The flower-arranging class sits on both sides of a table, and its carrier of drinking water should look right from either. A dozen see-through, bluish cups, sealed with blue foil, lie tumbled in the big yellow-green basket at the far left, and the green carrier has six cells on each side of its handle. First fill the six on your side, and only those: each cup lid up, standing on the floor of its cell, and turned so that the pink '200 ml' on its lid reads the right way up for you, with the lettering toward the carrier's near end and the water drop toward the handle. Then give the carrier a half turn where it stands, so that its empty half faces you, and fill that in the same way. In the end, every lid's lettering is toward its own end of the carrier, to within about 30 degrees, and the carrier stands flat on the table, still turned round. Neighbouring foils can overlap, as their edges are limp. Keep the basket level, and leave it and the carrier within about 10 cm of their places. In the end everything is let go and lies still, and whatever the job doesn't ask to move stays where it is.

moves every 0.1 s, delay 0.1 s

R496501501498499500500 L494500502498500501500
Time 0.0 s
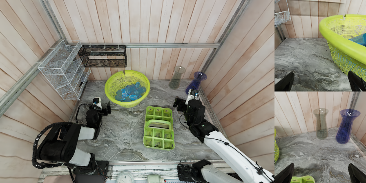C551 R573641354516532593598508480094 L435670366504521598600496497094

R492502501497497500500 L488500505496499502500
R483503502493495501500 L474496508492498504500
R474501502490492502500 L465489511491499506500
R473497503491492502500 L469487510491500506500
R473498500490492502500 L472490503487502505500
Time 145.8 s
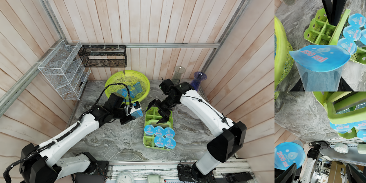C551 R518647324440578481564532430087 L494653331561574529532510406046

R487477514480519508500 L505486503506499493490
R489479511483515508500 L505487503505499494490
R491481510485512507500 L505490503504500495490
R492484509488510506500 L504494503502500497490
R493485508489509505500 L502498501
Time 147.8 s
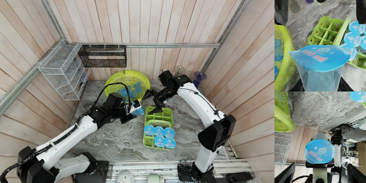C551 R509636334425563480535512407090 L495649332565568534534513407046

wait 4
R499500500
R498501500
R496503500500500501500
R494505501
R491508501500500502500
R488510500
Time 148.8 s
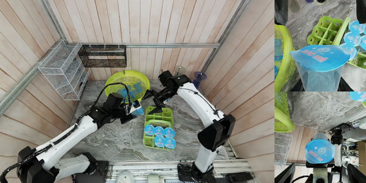C551 R509636335424562480534512407090 L495649332565568533534513407046

R486511499499499502500
R484510499
R485512498
R486513498
R487512498
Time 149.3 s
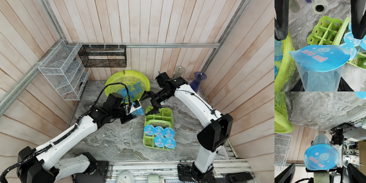C551 R505639334424561479534511407090 L495649332565568533534513407046

R488509499
R489509498
R490509498
R491509498
R492507498
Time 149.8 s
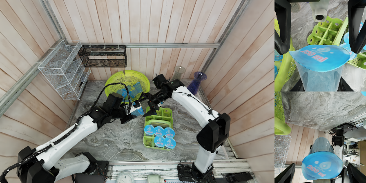C551 R502642334423560479535511407090 L495649332565568533534513407046

R494506498
R496505498
R497504498
R498504498
R498503498
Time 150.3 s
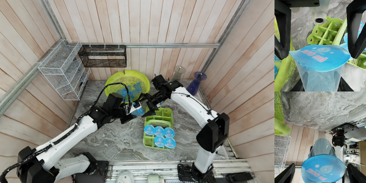C551 R500643333423560478534511407090 L495649332565568533534513407046

hold
hold
hold
hold
hold
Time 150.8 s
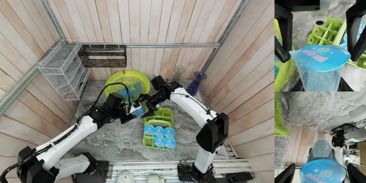C551 R500644333423561478535511407090 L495649332565568533534513407046

R501498499
R501498499
R501498499
R500497499
R500497500
R500498500
hold
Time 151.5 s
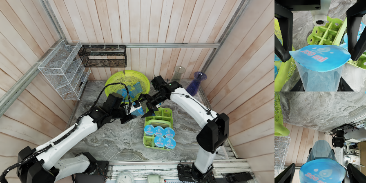C551 R500644333424561479535511407090 L495649332565568533534513407045

hold
R500499500500499501460
R500499500500499501460
R500499500500500501460
R500499501500500501460
R500499501500500501460
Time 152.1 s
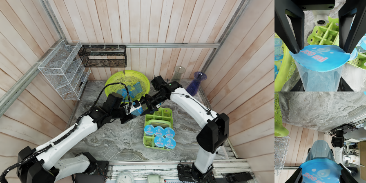C551 R500644333424561478535510407057 L495649332565568534535513407045

R500499501500500501460
R499499502500500501460
R499499501 L501500500500501500531
L501500500500501500531
L500500500500501500527
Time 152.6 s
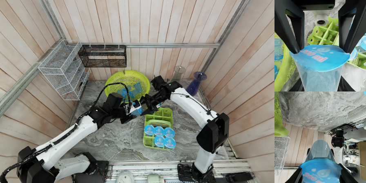C551 R500644333424561478535510407057 L495649332565568534534513407061

hold
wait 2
L496499500
L492497498
R504496501 L484491496499498501500
R509493503 L475486495498497502500
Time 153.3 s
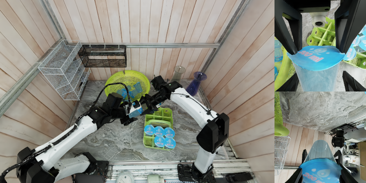C551 R500644333424561478535511407057 L495648331566568533533514407075

R514490501502497499490 L472477501494493503500
R518488500504495498490 L474468506492490504500
R514494497503495498490 L482476505492492504500
R510504491504492495490 L485485511488489506500
R507512486506490493490 L485494517484485509500
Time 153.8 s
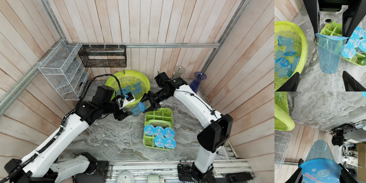C551 R504638334423561480537516408057 L487634333563567538540514410075

R506512488507490493490 L486496520485485508500
R504514486510488491490 L485497527487482508500
R501516482512485490490 L483502531486479509500
R500515483511487491490 L486505530488481508500
R502515483511486491490 L487511534489480508500
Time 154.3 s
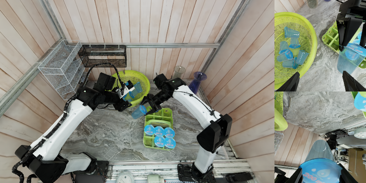C551 R505641330429567477548522415057 L485628343553575539554505416075

R505516484512486490490 L486516536489480508500
R506515483512486490490 L488516539490480508500
R506515482512486490490 L488521542490480507500
R507513482512486491490 L488525540490480507500
R508511482512485491490 L487527542490479507500
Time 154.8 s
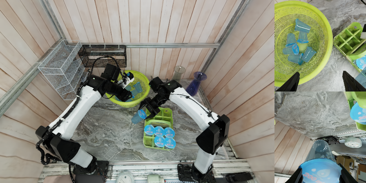C551 R504646326438575476562529427057 L483632358542582540569500428075

R508511483512485491490 L487530541491479507496
R509511483512484490490 L486533540491479507500
R510512483512484490490 L485535538491479507500
R510509487509488492490 L487526528493483506500
R510509486509487491490 L486528526493483506500
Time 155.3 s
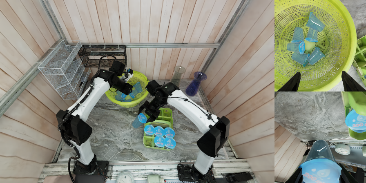C551 R505650321447581476575533443057 L481641373530587540582498443072

R511510485510485491490 L484530526493482506500
R510509484510485491490 L485530526493483506500
R512510482511482490490 L484531522493485506500
R513511483513480489490 L485528516494487506500
R515512482514478488490 L486519509495490505500
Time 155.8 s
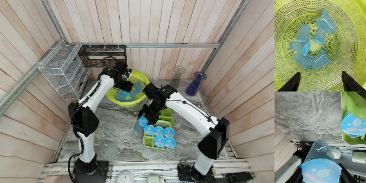C551 R505652317455586477585534460057 L479649382522590538590497456072

R516513481515476488490 L488513506497492504500
R518511483515475488490 L489510504497494504500
R518511484515475488490 L490510503497495504500
R519510486514475487490 L490510503497496504500
R519510486514475487490 L490511502497496504500
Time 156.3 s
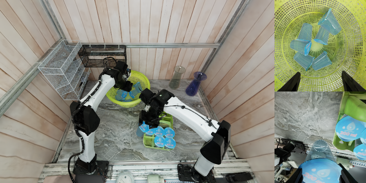C551 R508656311468593481595531490057 L479650384520590538592497460072

R520509487513474486490 L491511502497496504500
R521508487513474486490 L494508500498498503500
R522507488513474486490 L497503500
R523507489513474486490 L499500500
R520505493510480489490
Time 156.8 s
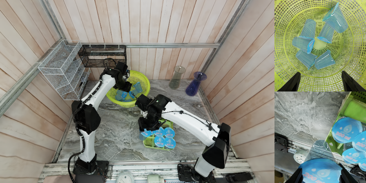C551 R510659307481597487595522522057 L476653384515592536593499463072

R519504495509482489490
R519503495509482489490
R519503494508482489490
R519503493509481488490
R520502494509480488490
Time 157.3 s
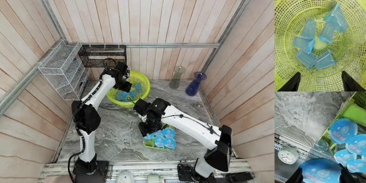C551 R513660305489599493590513542057 L476653384515592536593499463072

R519502495508483488490
R518501496507486489490
R517501499505491491490
R516501499504494492490
R515500499503496493490
